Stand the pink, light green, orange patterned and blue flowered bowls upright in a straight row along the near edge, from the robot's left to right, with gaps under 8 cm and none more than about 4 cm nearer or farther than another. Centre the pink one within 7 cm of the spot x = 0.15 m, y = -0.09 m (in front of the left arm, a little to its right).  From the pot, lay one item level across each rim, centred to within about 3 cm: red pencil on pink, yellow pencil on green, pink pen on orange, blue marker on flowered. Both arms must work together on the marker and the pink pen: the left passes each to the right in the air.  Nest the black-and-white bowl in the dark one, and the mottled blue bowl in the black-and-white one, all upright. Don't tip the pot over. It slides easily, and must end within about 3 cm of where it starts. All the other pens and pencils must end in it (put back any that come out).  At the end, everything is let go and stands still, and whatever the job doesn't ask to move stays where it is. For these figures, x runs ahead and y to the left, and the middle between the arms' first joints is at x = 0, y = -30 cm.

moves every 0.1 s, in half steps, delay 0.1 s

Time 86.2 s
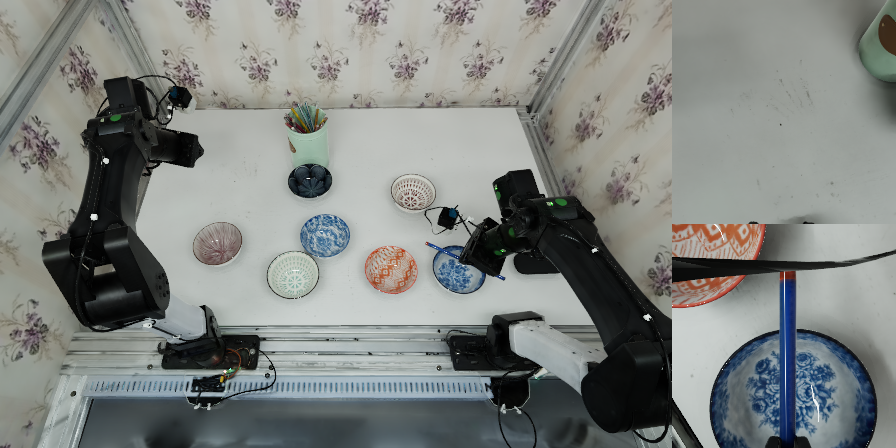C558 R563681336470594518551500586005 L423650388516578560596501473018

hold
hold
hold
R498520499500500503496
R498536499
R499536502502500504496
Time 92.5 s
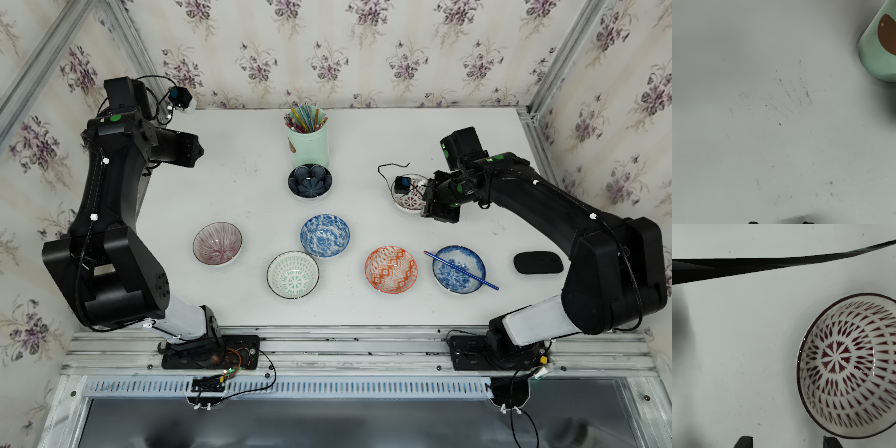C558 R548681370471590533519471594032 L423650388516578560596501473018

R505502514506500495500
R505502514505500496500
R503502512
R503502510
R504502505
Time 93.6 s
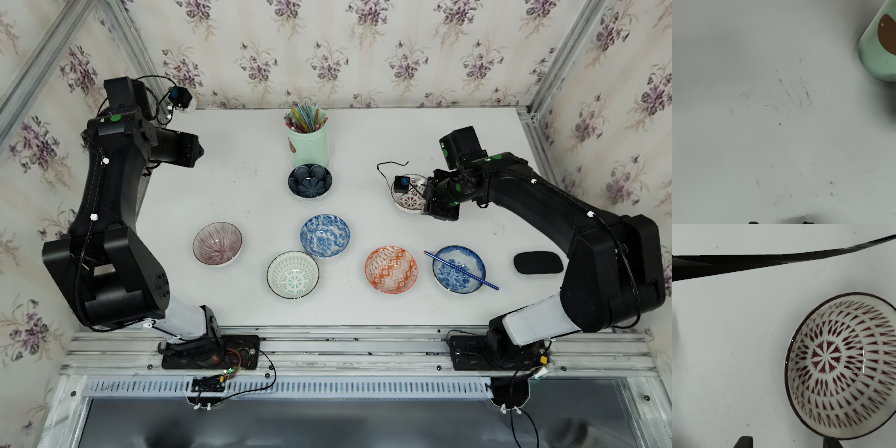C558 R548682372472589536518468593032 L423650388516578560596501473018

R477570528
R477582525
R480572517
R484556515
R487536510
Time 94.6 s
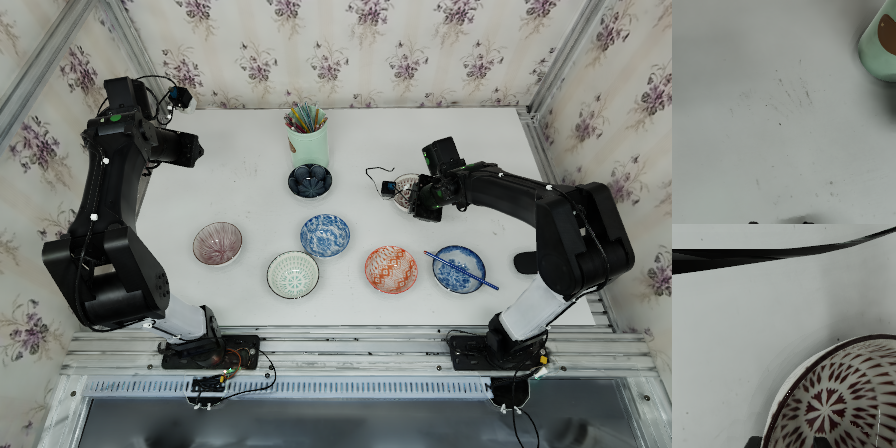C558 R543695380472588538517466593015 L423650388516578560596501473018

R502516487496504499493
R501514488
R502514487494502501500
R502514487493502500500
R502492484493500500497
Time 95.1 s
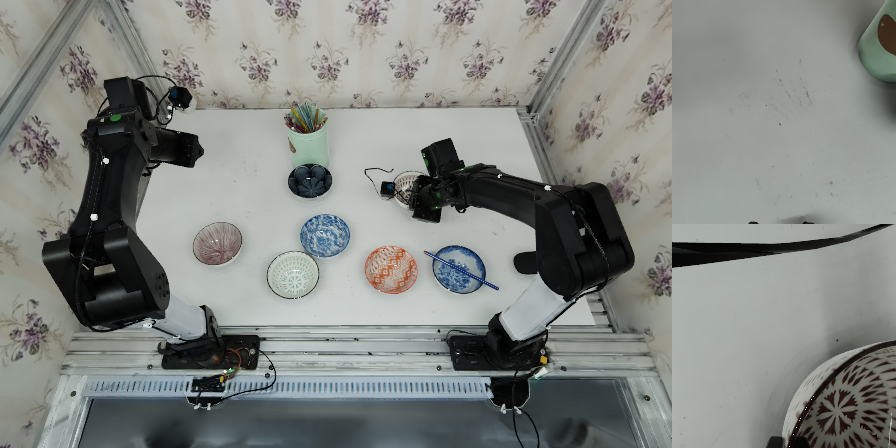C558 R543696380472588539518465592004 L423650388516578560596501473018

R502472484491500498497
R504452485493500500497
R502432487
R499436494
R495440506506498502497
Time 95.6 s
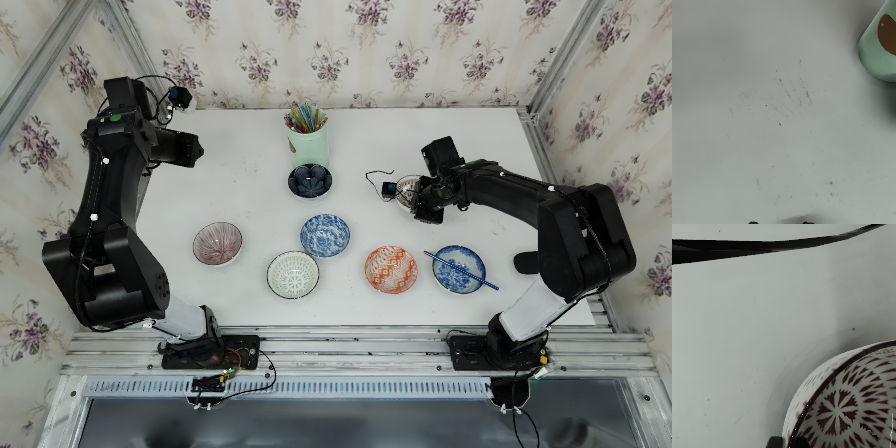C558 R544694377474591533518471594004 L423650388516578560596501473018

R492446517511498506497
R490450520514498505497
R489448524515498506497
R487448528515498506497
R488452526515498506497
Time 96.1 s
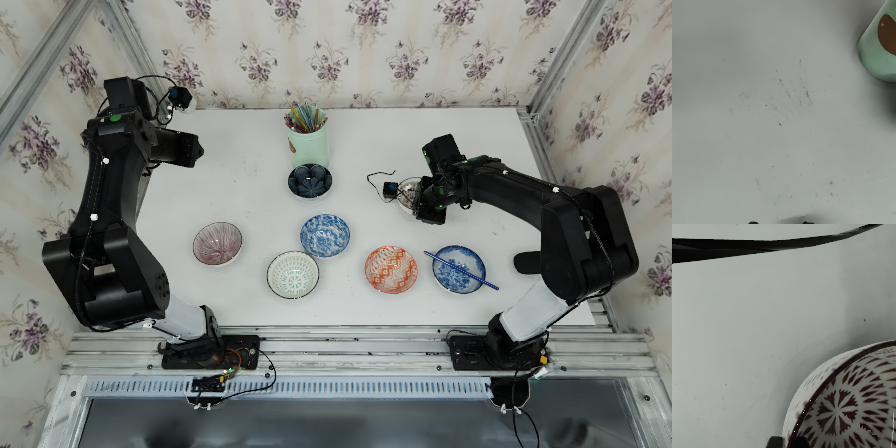C558 R545692375475592531518473595004 L423650388516578560596501473018

R491468518512498504497
R495488506506498502497
hold
R498504503
R499504502
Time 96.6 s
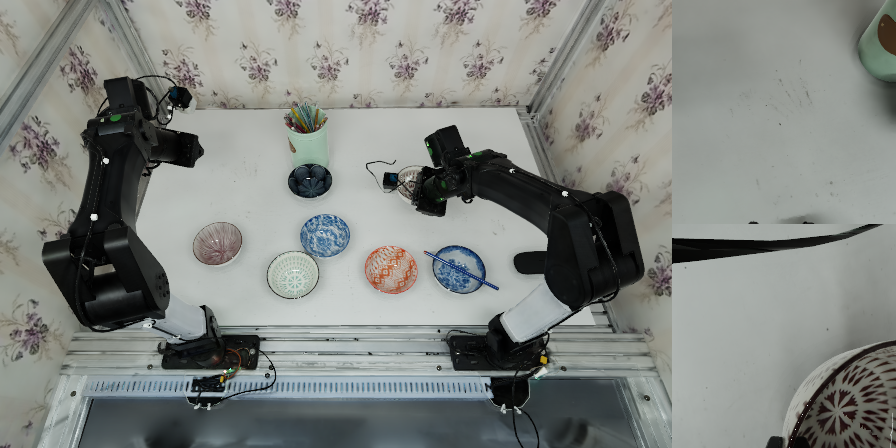C558 R544687378473589536519468593004 L423650388516578560596501473018

R499504502
R499504502
R500504500
R501506498
R500506497
R501506498
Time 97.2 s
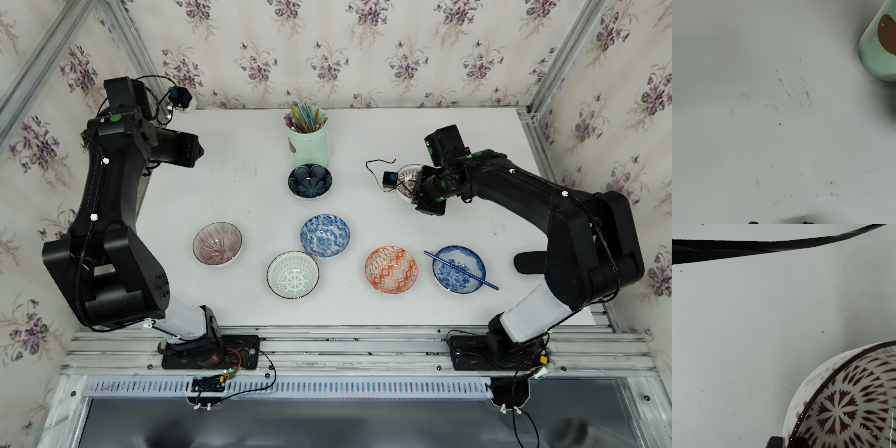C558 R543686379473589537519467593004 L423650388516578560596501473018

R502506497
R502506497
R502506497
R502506497
R502506497
R502506497
R501504498
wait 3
R472494504
R443486510
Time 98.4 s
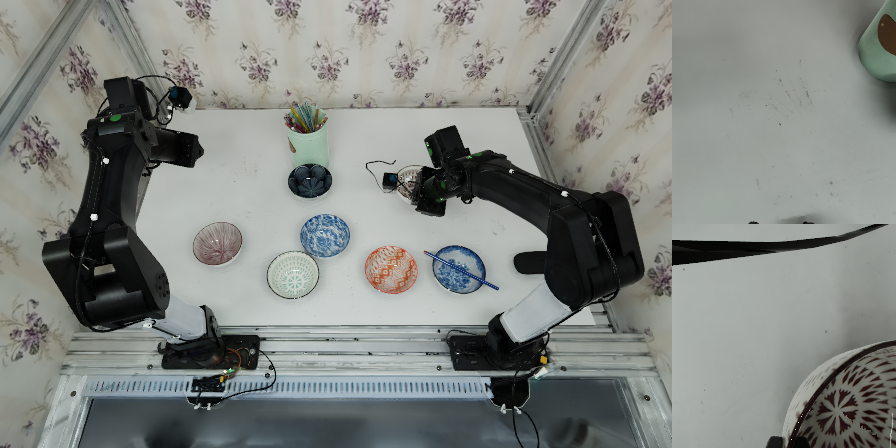C558 R543687378473589536518468593004 L423650388516578560596501473018

R439482512
R432468522
R434464526503508500497
R429464525501510498497
R422468522501508498497
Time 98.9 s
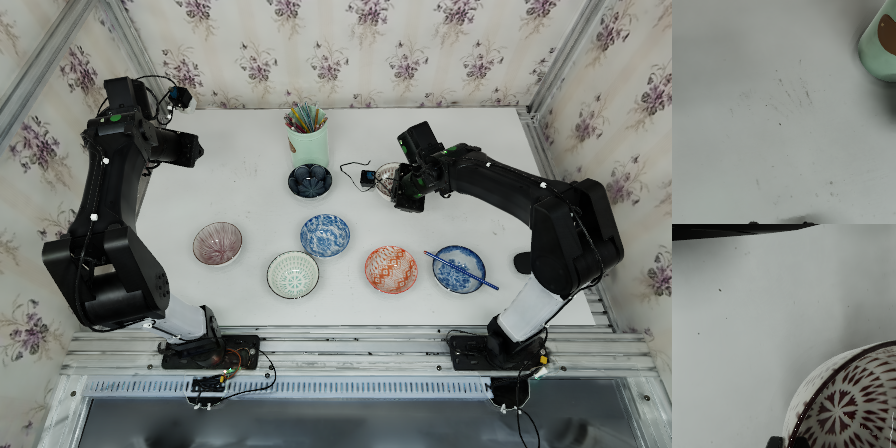C558 R529685380471589535514468594004 L423650388516578560596501473018

R425470517500510497497
R430470518500512497497
R430470520500512497497
R429470519500512497497
R431470519500510497497
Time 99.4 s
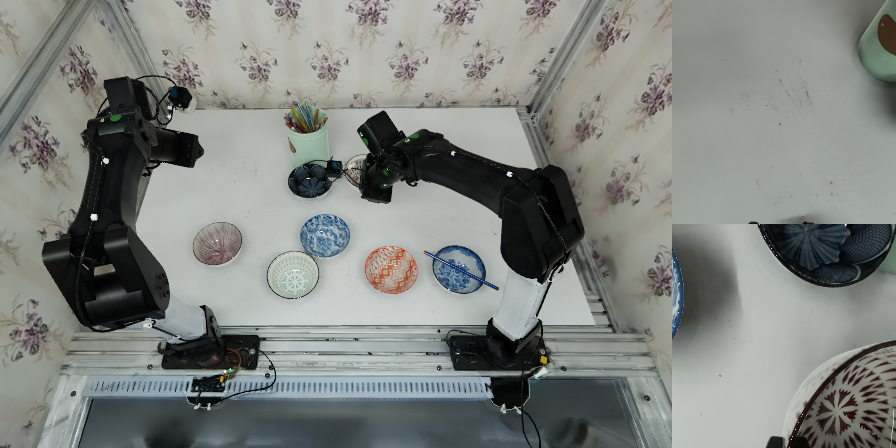C558 R511680383470589535514468594004 L423650388516578560596501473018

R431470516498510496497
R431472516499510494497
R434472516499510494497
R435476514499510494497
R443478510499510494497
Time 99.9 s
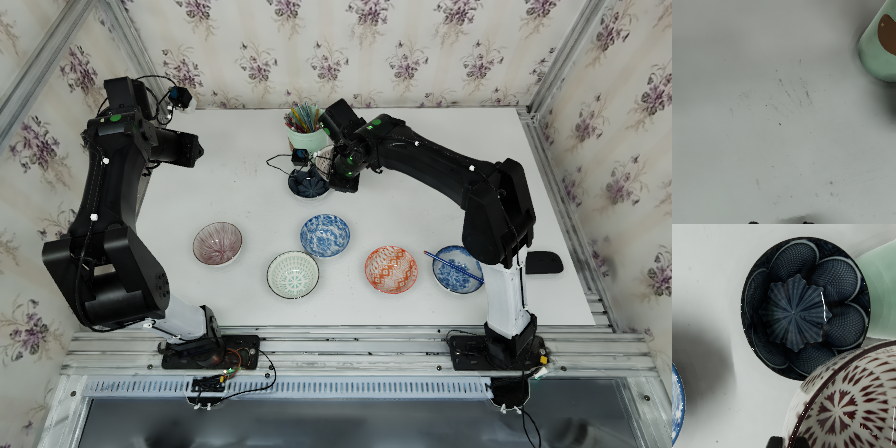C558 R493675387469588535514468594004 L423650388516578560596501473018

R453480510499510494497
R465484507498510493497
R484490505498510493497
R492498504499510492497
R496506502499510492497
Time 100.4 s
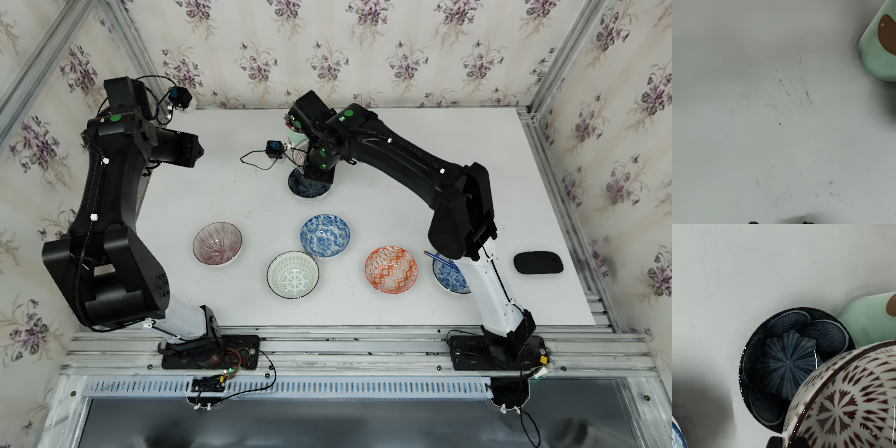C558 R482673388469589535515469594004 L423650388516578560596501473018

R492506504500508493497
R489506504501506496497
R489502504502506497497
R490500507502506497497
R488498509504508498497
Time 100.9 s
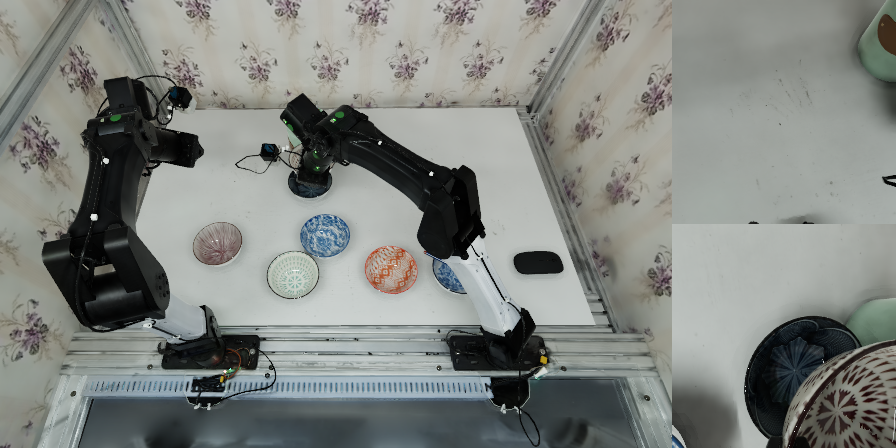C558 R479675388471590533515470594004 L423650388516578560596501473018

R491498508504508498497
R499498504504508495497
R502496504504506495497
R504494505502506497497
R505492506504506498497
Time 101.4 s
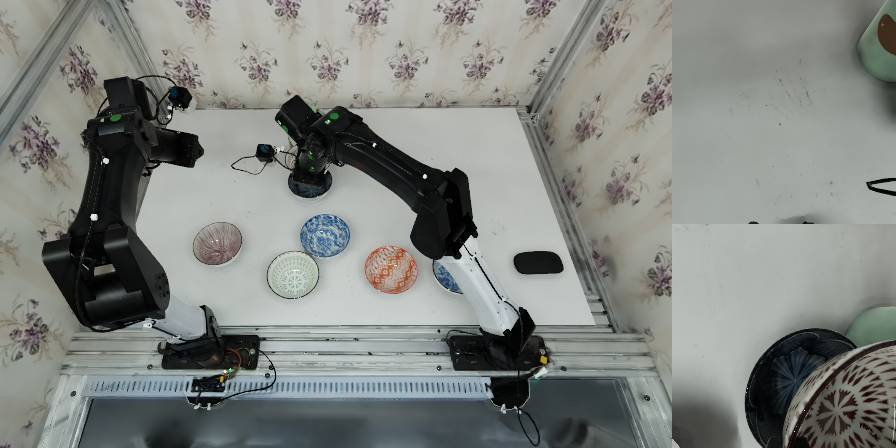C558 R477676389471590534515470594004 L423650388516578560596501473018

R505494506504506498497
R505494506504506498497
R504494505504506498497
R503494502
R502496501
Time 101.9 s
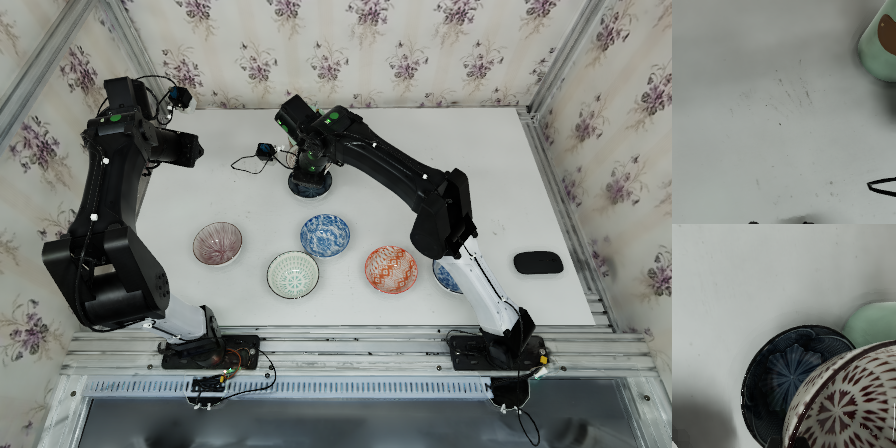C558 R478675389472589535517469593004 L423650388516578560596501473018

hold
hold
hold
R495516494
R491536486
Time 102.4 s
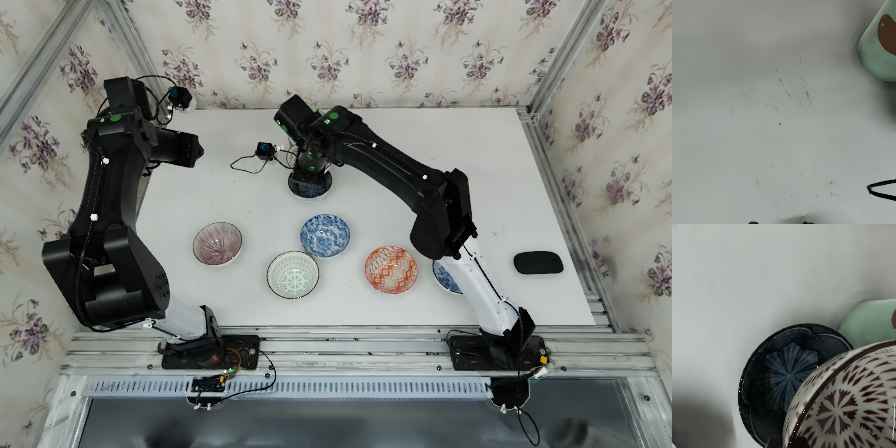C558 R478675390473589536518468593004 L423650388516578560596501473018

R489550484
R490540487
R487498500506500509497
R486480512510500513497
R490480513510500513497
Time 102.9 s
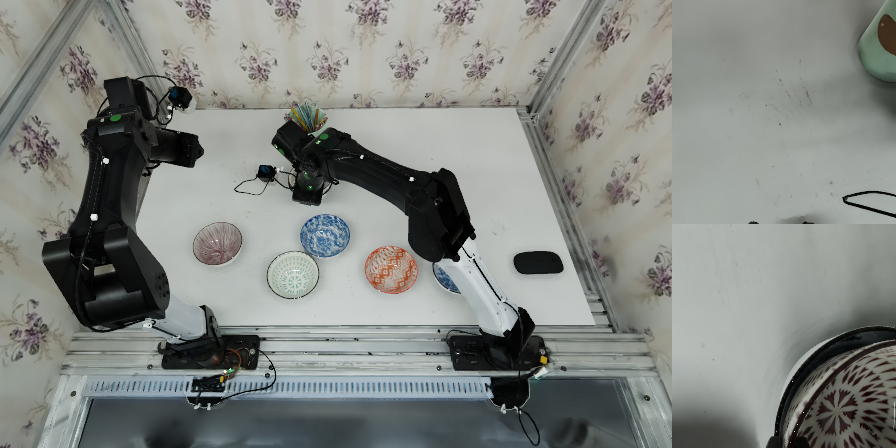C558 R477689386478592532516471594004 L423650388516578560596501473018

R497490508507500510497
R499486504507500508497
R499482504506500509497
R500488503504500508497
R503494500502500507497
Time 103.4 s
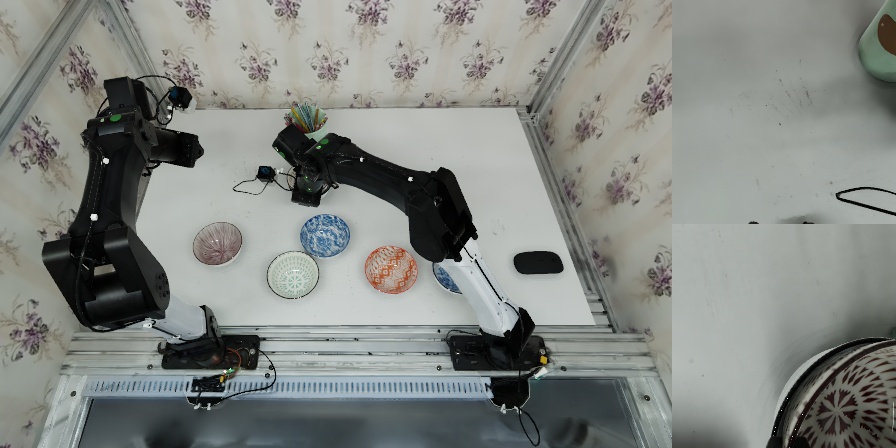C558 R476691387475590535517469593004 L423650388516578560596501473018

R501494498
R501498498
R503502500
R504502498
R505502496
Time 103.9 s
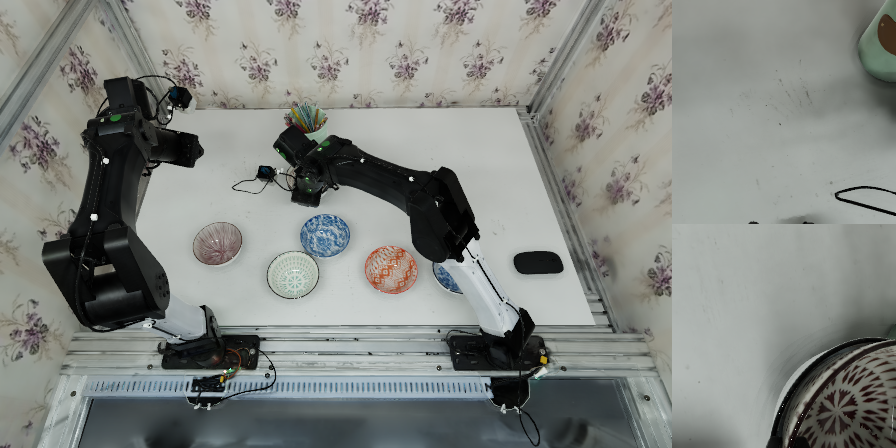C558 R475691388474589537518467593004 L423650388516578560596501473018

R506502495497500500525
R508502493497500500525
R509502492496500499518
R509508484493498500500
R509508484493498500500
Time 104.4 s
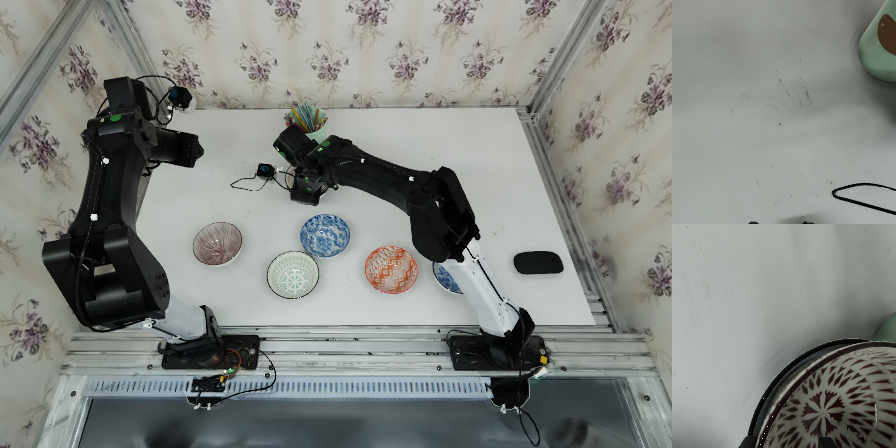C558 R475690390473588539519465592027 L423650388516578560596501473018

R508506486493498500500
R506506489494498498500
R504506491494498498500
R505506494
R505504496
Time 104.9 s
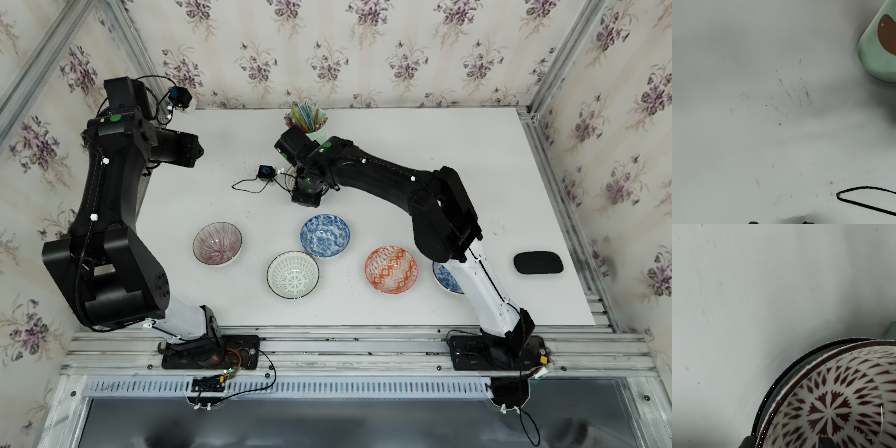C558 R475691388472589537518467593027 L423650388516578560596501473018

R504502501
R505500504
R500498507
R496496509
R496496509
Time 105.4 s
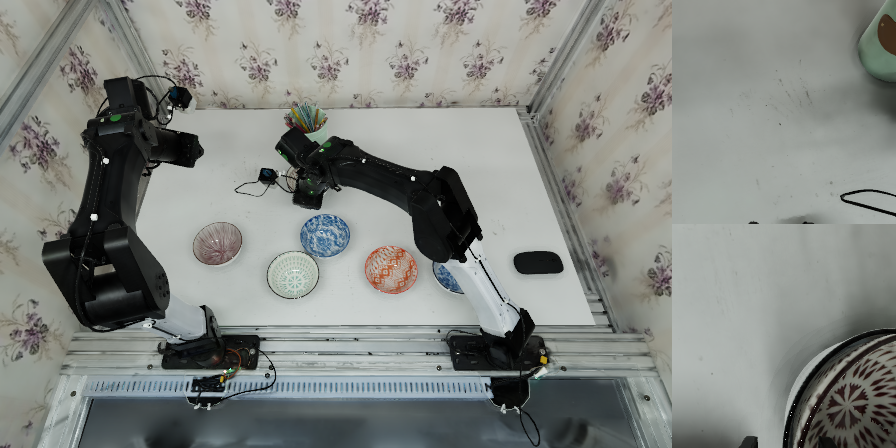C558 R476692386473590534517470594027 L423650388516578560596501473018

R496496509
R494496508
R495496506
R495496506
R496498505
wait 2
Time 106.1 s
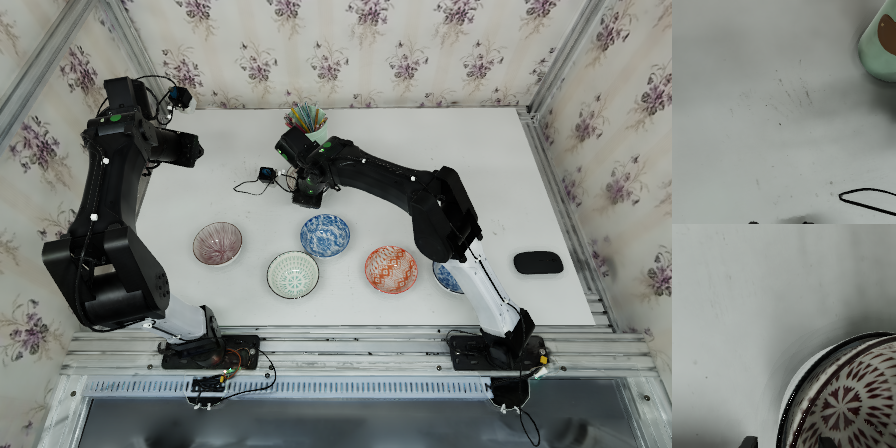C558 R476691387473590535517469593027 L423650388516578560596501473018

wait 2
R506478492
R512458484
R518426476
R525394469500498500500
R535402449502488501500
R544424431503480502500
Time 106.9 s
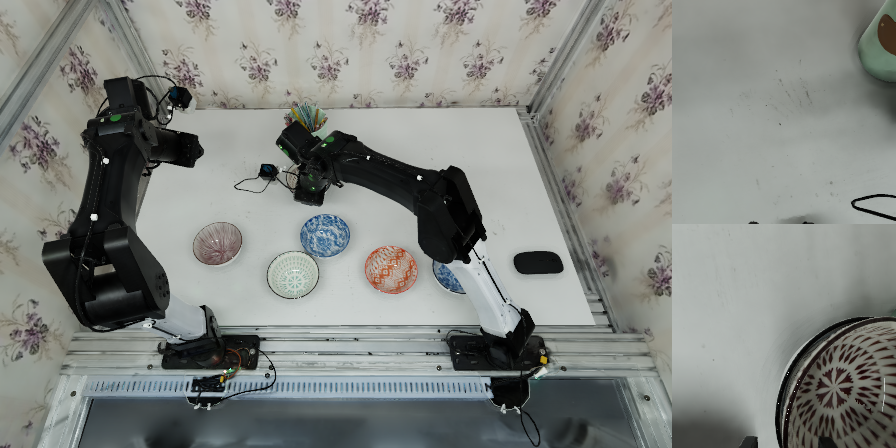C558 R478685385473590535517468593027 L423650388516578560596501473018

R554462411498472499500
R546490407498466499500
R536506412499462502500
R533510415500462503500
R518500439501470506500
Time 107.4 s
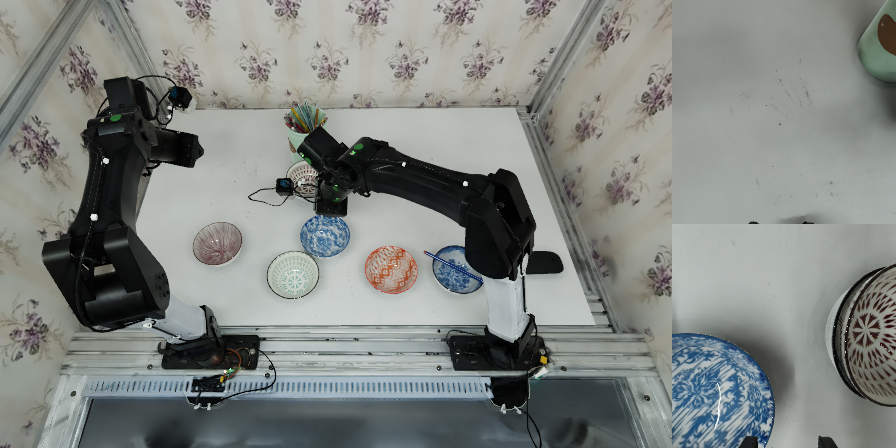C558 R490680369471591531502469595027 L423650388516578560596501473018

R515494439501468508500
R519496434501468508500
R530504423499466504500
R524500431499470504500
R516498442500472507505
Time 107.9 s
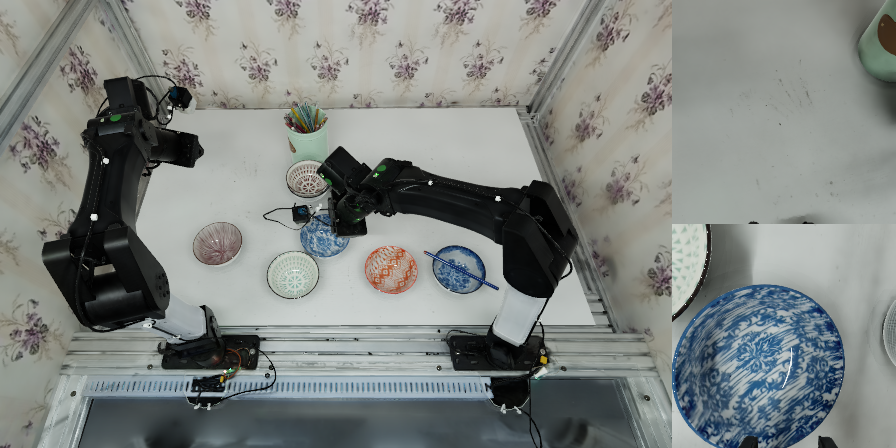C558 R496681357465590526486468594027 L423650388516578560596501473018

R514500451498476506505
R515504454498478503500
R511504458498482503500
R511504461498484503500
R511504466496486502500
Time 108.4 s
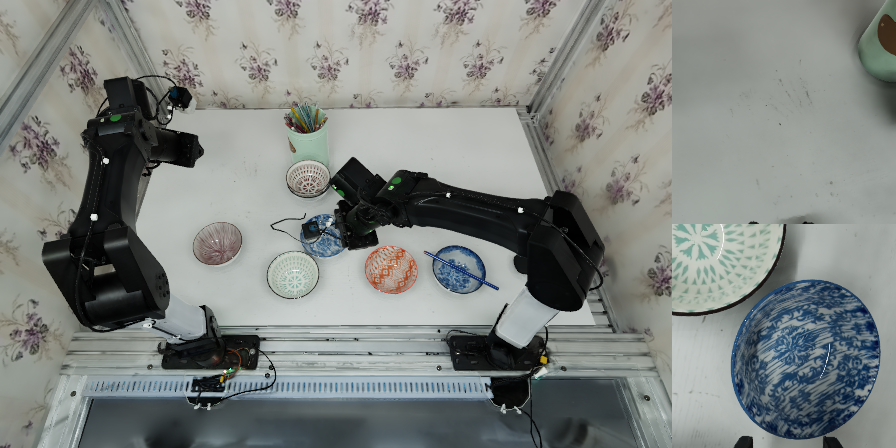C558 R500681351461589522477467591032 L423650388516578560596501473018

R509502467496486502500
R508502469496488502500
R511504466496488502500
R509504467496488502500
R506502475496490502500
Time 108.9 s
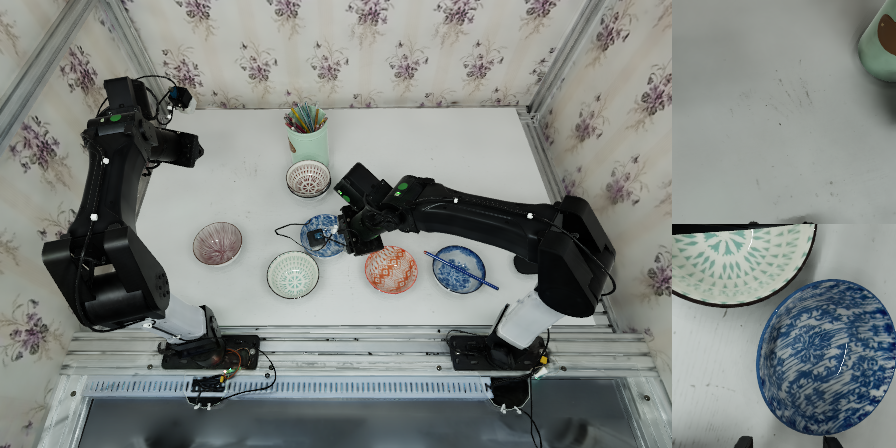C558 R501681347460589520472467590032 L423650388516578560596501473018

R503502480496492502500
R501502481496494502500
R503502482496496502500
R503504482496496502500
R504502485
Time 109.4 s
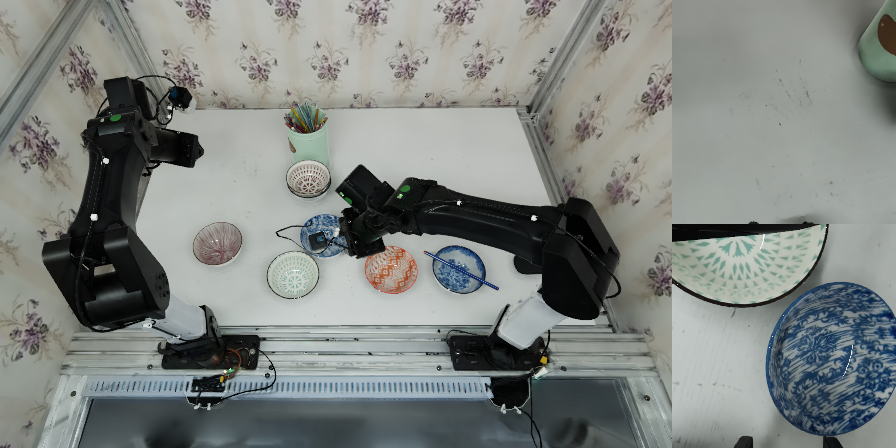C558 R502681346459589519471467590032 L423650388516578560596501473018

R502500491
R499500494
hold
hold
hold
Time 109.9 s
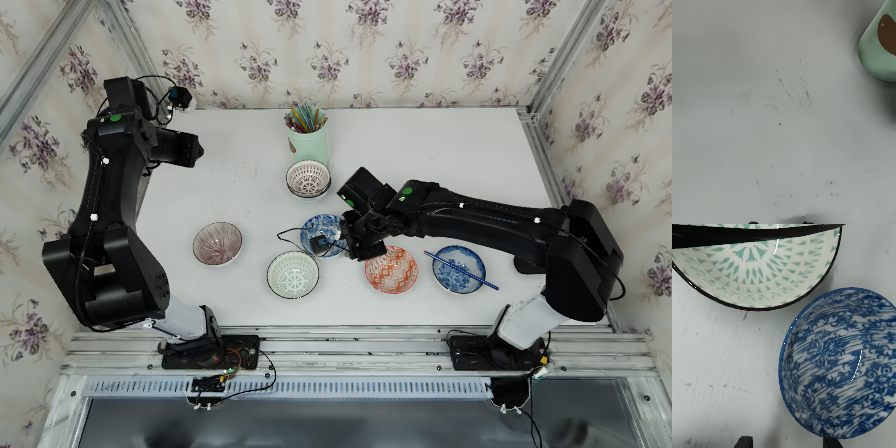C558 R502682344458589518470468590032 L423650388516578560596501473018

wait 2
R488526503
R475550504
R464570508
R460584513
R467574518
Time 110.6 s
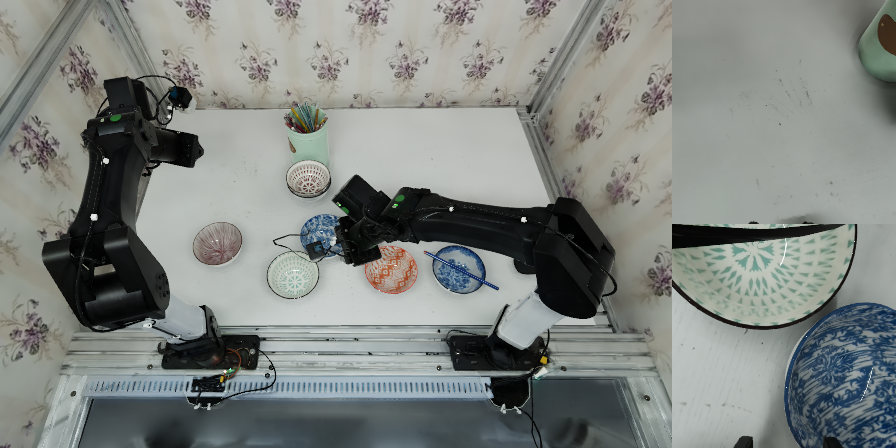C558 R499687344457589517468468589032 L423650388516578560596501473018

R473558520
R480538517
R484530515
R493526510500504497490
R498522506499504494490
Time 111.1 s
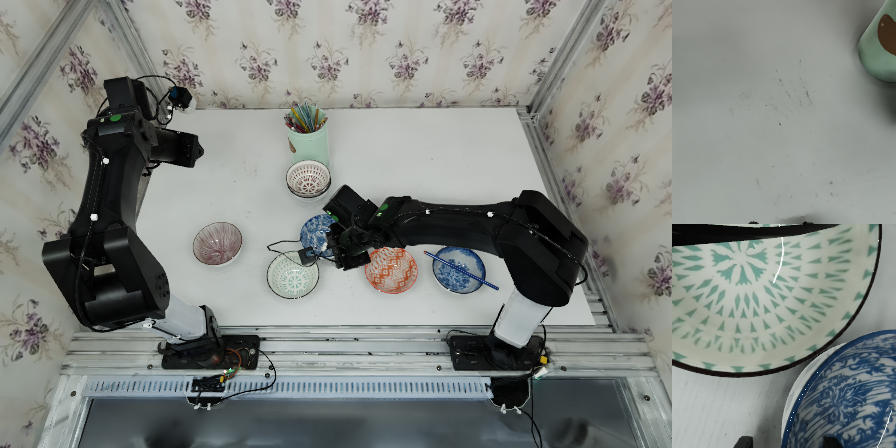C558 R494695345456588517468467589030 L423650388516578560596501473018

R501520506499504494472
R501520506499504494478
R502520507499504494493
R502520507499504494500
R504518505499504494500
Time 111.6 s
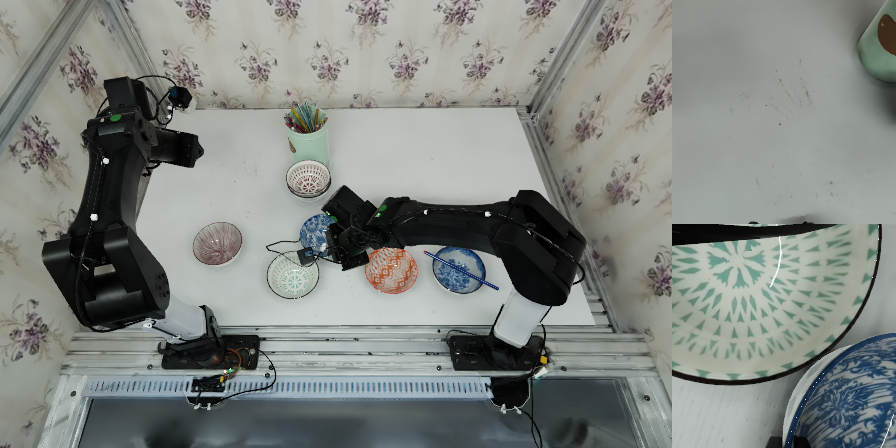C558 R493695346456588518468466589004 L423650388516578560596501473018

R506518502498504493500
R507484500498504493497
R508452499496502492496
R510420497496502495497
R506390499
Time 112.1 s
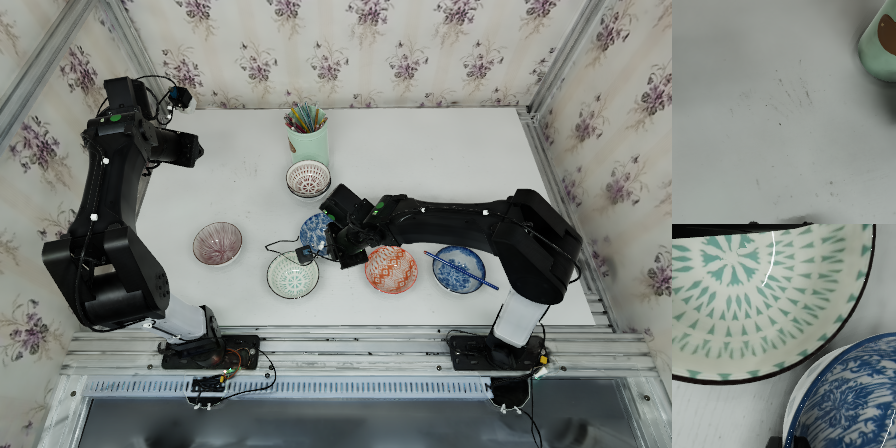C558 R494694346459590517468469590004 L423650388516578560596501473018

R498402503
R496420505505500506497
R499440504506500509497
R498450503506500509497
R492450507509500512497
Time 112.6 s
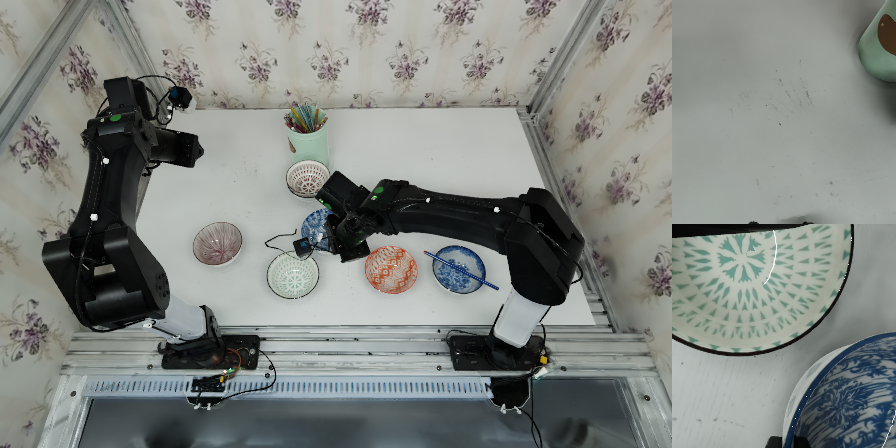C558 R495687345464592514467473591004 L423650388516578560596501473018

R488448509509500514497
R487450510509500514497
R488460509507500510497
R490478507505500506497
R496496502
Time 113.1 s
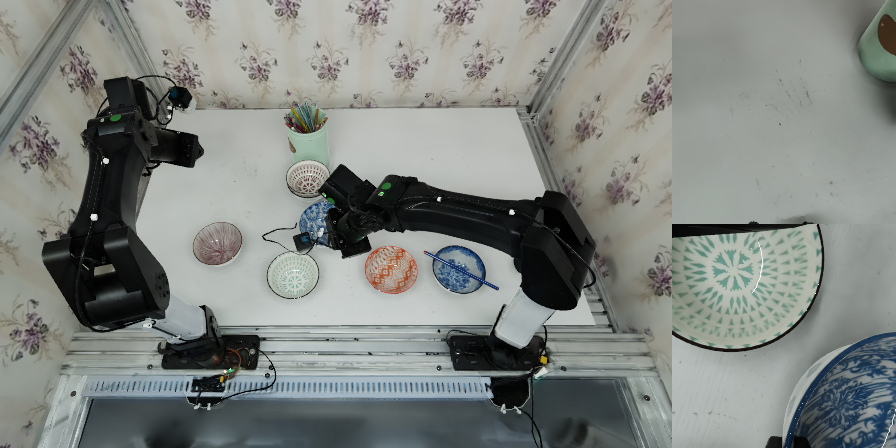C558 R494681346459590517469468590004 L423650388516578560596501473018

R502506501
R502508501
R500508500
R500508500
R500506500
R500506500
R501508498
R503508500
R503508500
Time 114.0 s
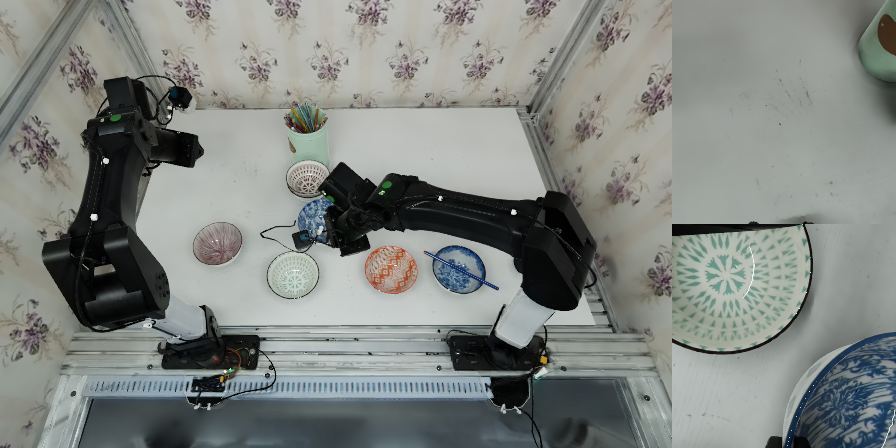C558 R494680346458589518469467589004 L423650388516578560596501473018

R503506500
R501504498
R501504498
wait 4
R489490524498506499497
R479478552500512500497
R476476552500512500496
R476466567500518500497
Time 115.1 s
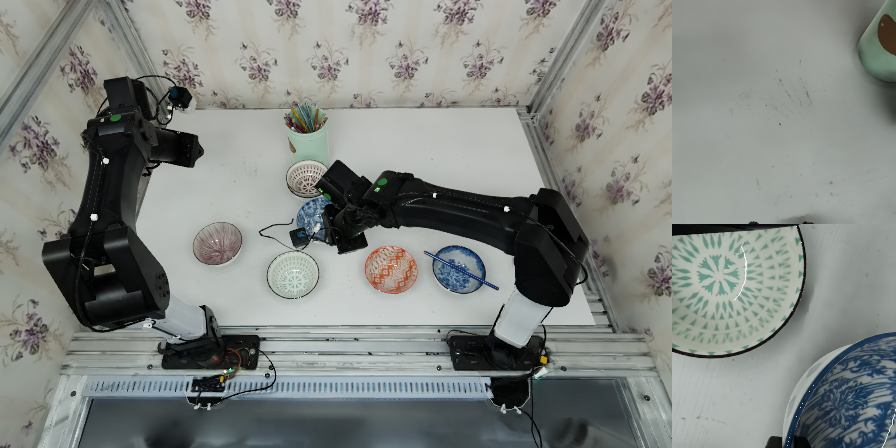C558 R492680349459589519471468590004 L423650388516578560596501473018

R478464566498520499496
R476466569497520498496
R478466573497522498497
R482468571496522495496
R484472568496522495496
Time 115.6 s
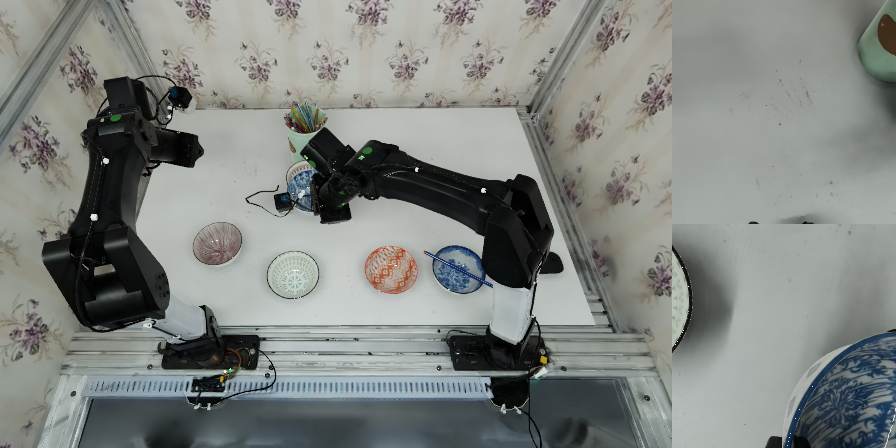C558 R485673364459588524482466592004 L423650388516578560596501473018

R487474565496522495496
R490478557495520494496
R493482550495518494496
R497486540495516494496
R505494526495514494496
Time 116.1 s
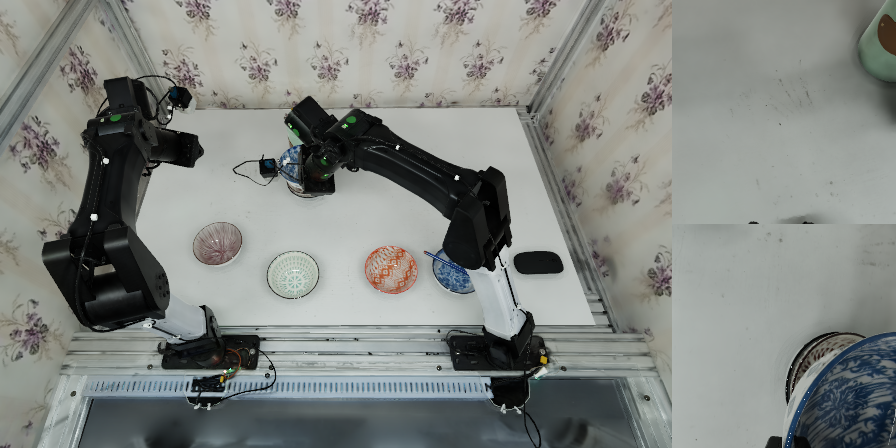C558 R479667377461588529492466594004 L423650388516578560596501473018

R507504520495512494496
R506510519495510494496
R505512521496510495496
R502510521495508496497
R505508521497508498496
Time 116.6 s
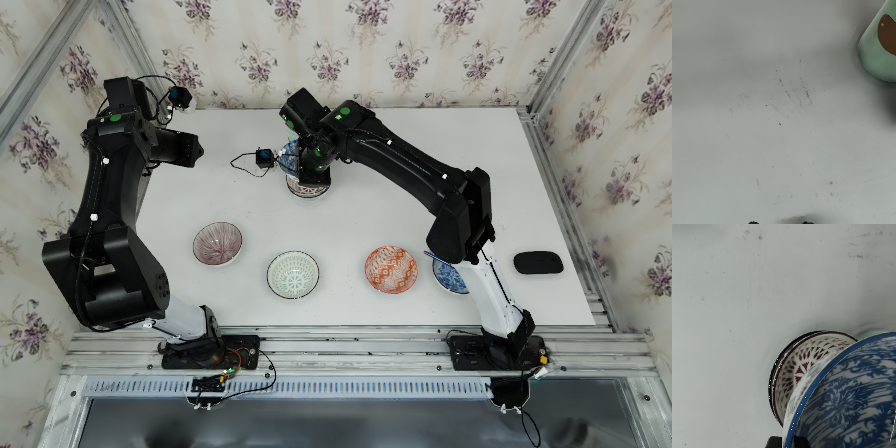C558 R478667381464589530497467594004 L423650388516578560596501473018

R502504521497508498496
R500506520500508497496
R502506514500506497496
R507506508498506496496
R506504505498504496496
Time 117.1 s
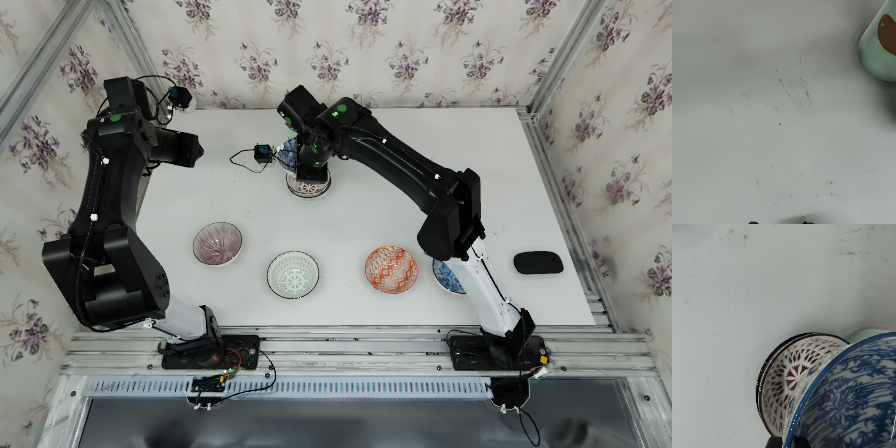C558 R477668384465589530499467595004 L423650388516578560596501473018

R506504505
R505504506
R506504505
R505502504
R505502504
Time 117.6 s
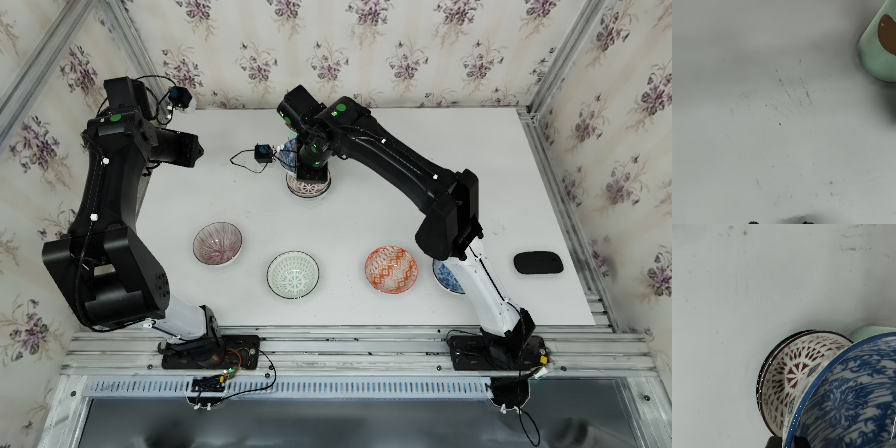C558 R477668385466589530500468595004 L423650388516578560596501473018

hold
hold
hold
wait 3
R499520502
R498540503
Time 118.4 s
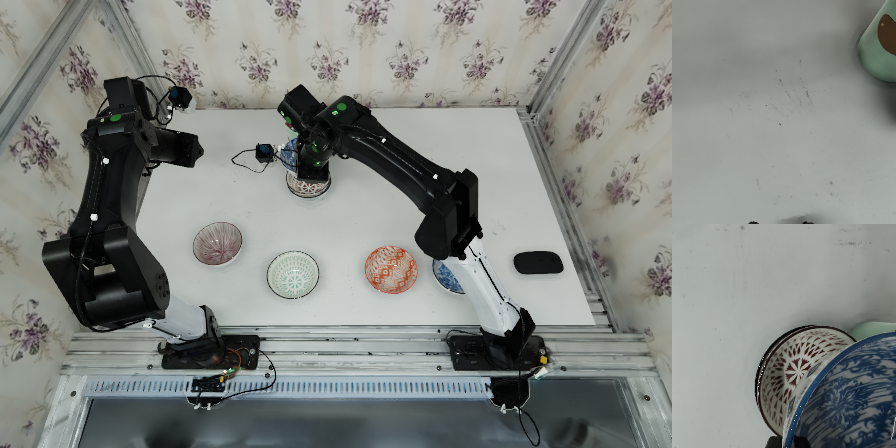C558 R478669385467590530500468595004 L423650388516578560596501473018

R499556504
R500544503
R495504506507500510497
R490482510510500513496
R491472506510500513497
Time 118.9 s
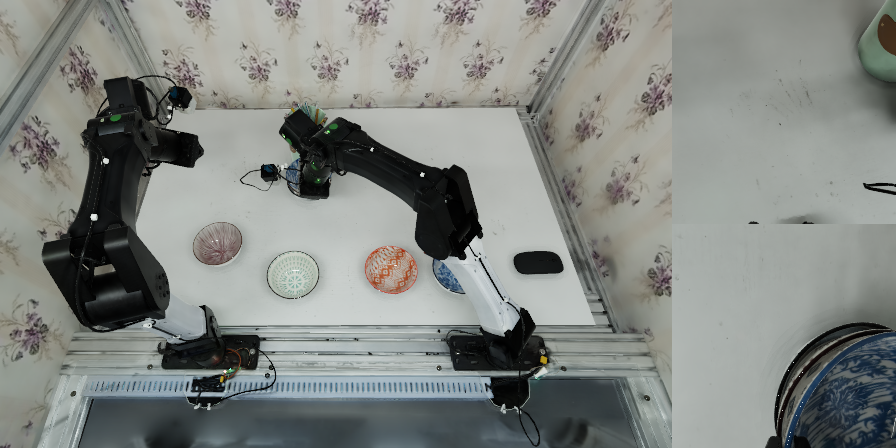C558 R479685385472592526499472596004 L423650388516578560596501473018

R497476500509500512496
R500478497506500509497
R500482497506500509497
R500486497505500506497
R501492496504498505497
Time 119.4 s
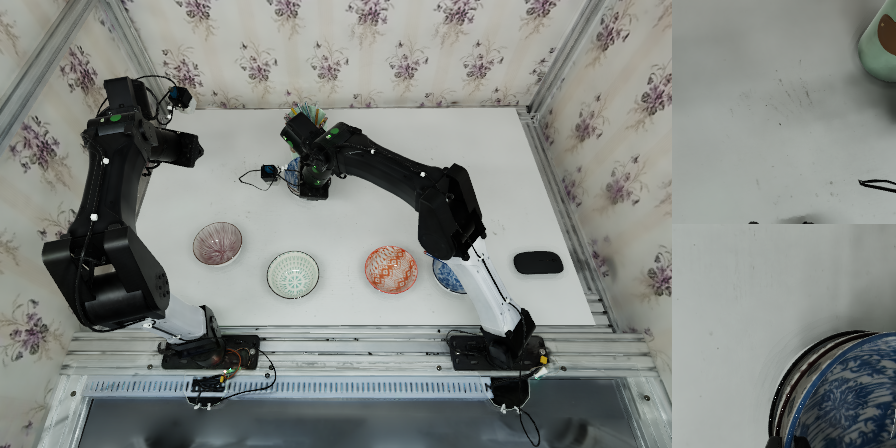C558 R478686386469591529500470595004 L423650388516578560596501473018

R501494496
R502496494
R503500492
R504500491
R504498491
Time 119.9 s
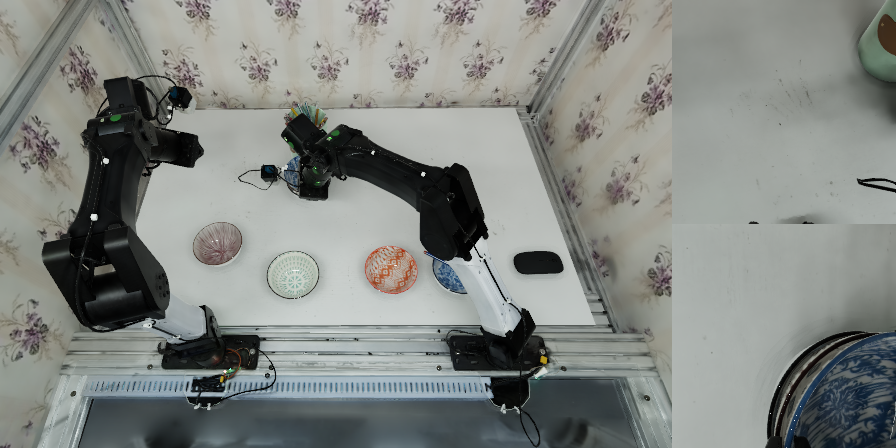C558 R478686387468590531501468595004 L423650388516578560596501473018

R504498491499498502524
R504498491499498502524
R506498489499498502518
R508500489
R508496489
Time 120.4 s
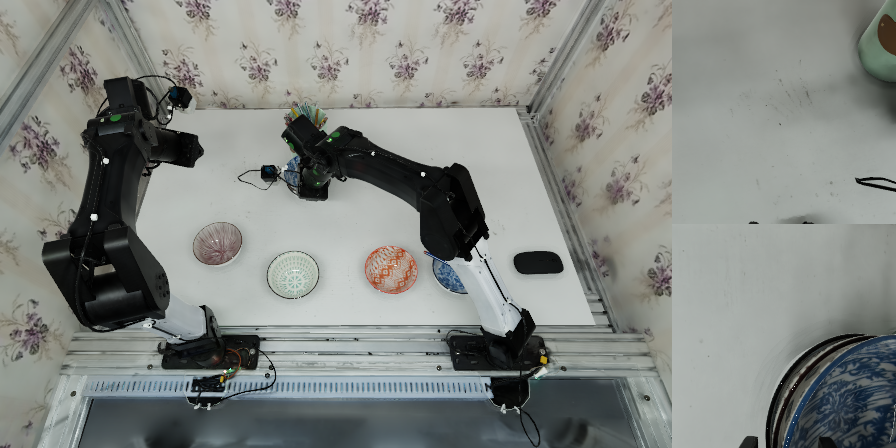C558 R478687387468589531501467595027 L423650388516578560596501473018

R503484492
R500482497
R500488497
hold
R500510497
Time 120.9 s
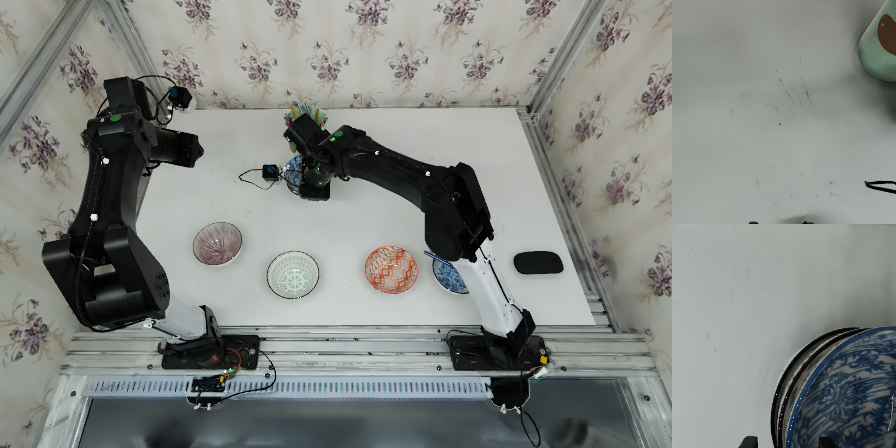C558 R478684386467589531501467594027 L423650388516578560596501473018

R501510498
R501508498
R500508500
R500508500
R500506500
R500506500
R500506500
R500506500
R500506500
R500506500
R500506500
R500506500
R500506500
R500506500
R500506500
R500506500
R500506500
R500504500
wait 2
